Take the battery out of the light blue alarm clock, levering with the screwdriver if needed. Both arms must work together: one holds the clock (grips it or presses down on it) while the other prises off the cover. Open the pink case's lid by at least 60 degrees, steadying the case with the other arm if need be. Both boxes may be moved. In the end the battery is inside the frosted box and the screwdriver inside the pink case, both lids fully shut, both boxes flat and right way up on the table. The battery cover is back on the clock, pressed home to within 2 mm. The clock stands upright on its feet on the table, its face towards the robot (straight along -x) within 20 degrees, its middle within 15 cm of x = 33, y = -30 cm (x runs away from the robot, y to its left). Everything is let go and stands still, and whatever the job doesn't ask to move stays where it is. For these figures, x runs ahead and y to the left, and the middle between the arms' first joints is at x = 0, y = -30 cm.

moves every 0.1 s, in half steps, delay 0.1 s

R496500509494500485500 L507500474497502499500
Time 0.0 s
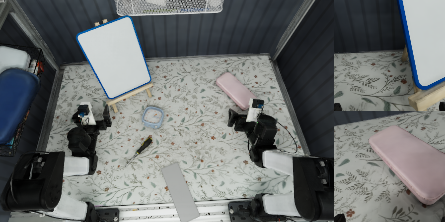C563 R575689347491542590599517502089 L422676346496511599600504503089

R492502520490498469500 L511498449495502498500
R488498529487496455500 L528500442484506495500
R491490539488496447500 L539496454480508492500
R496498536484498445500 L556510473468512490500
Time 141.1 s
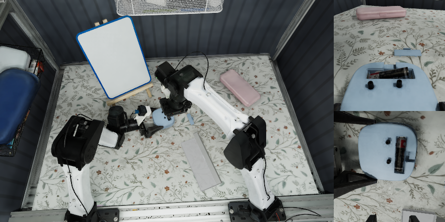C563 R500679337487599502593512535026 L487698342593519533533499406088

R494540531512508480494 L502506490
R496534527512506485500 L502506490
R496532522510506488500 L502506490
R499532519508506489500 L502506490
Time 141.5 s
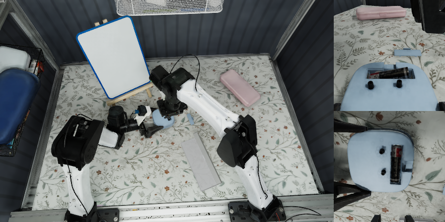C563 R499682339492600504594506534021 L487698342593519533533499406088

R497536520509506491500 L502506490
R497542520509506491500 L502506490
R494544519509504491500 L502506490
R496542518507504492500 L502506490
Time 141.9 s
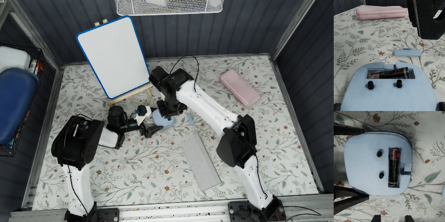C563 R499684339493600505594505534021 L487698342593519533533499406088

R496534518507504492500 L502506490
R498532517507504492500 L502506490
R499532514507504492500 L502506490
R499530514507504492500 L502506490
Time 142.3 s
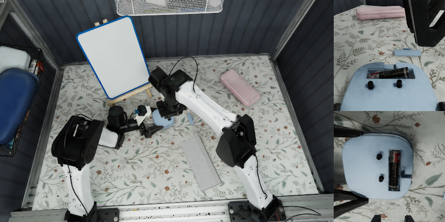C563 R499685340493600506594504534021 L487698342593519533533499406088

R499528514507504492500 L502506490
R498522513505504493500 L502506490
R498516510504504495500 L502506490
R501506506 L502506490
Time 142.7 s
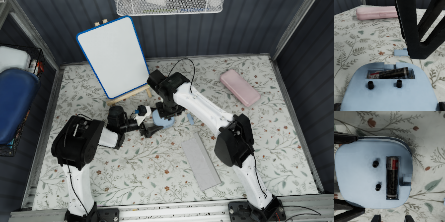C563 R499689341497600507595501532021 L487698342593519533533499406088

R500494504 L502506490
R500494500 L502506490
R501494497 L502506490
R501494497 L502506490
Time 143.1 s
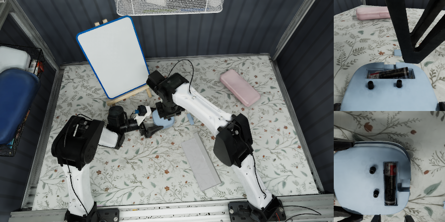C563 R499690341497600509595500531021 L487698342593519533533499406088

R501494497 L502506490
R501494497 L502506490
R501494497 L502506490
R499494498 L502506490
R499494498 L502506490
R499494498 L502506490
R499494498 L502506490
R499494498 L502506490
R499494498 L502506490
R499494498 L502506490
R499494498 L502506490
R499494498 L502506490
R500494500 L502506490
R500502500 L502506490
R500508500499498503500 L502506490
R498514501 L502506490
R496512505 L502506490
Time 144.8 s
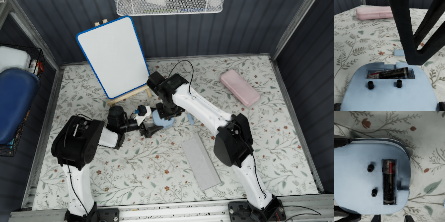C563 R500691340498600507595499532021 L487698342593519533533499406088

R494512510 L502506490
R494512510 L502506490
R494512510 L502506490
R494506510 L502506490
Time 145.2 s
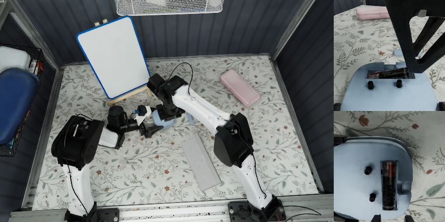C563 R500694340498600507595499532021 L487698342593519533533499406088

R494500510 L502506490
R496498509 L502506490
R497498506 L502506490
R497498506 L502506490
